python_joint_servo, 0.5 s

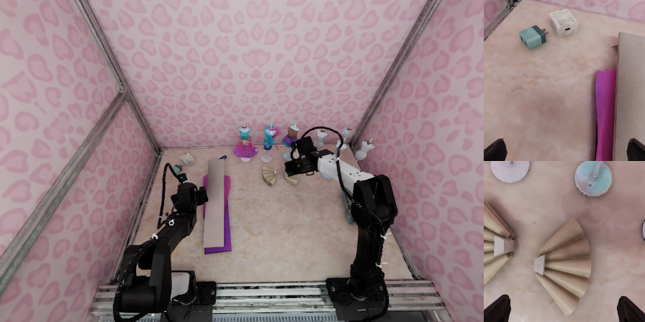R joints 18 117 93 -36 4 3, 490 -162 98, 49 9 -87, 22 -98 3, 83. L joints -2 75 30 11 -13 -12, 367 328 109, 80 20 -56, 27 -96 5, 93. Camera -105 90 878, 64 1 -77, -2 -100 -2
right.servo_j([0.307, 2.041, 1.624, -0.629, 0.063, 0.059])
right.gripper.move(0.083)
left.servo_j([-0.035, 1.314, 0.525, 0.190, -0.226, -0.212])
left.gripper.move(0.093)

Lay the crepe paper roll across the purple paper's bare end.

right.servo_j([0.319, 2.053, 1.654, -0.768, -0.047, -0.381])
right.gripper.move(0.093)
left.servo_j([-0.200, 1.267, 0.800, -0.624, -0.173, -0.306])
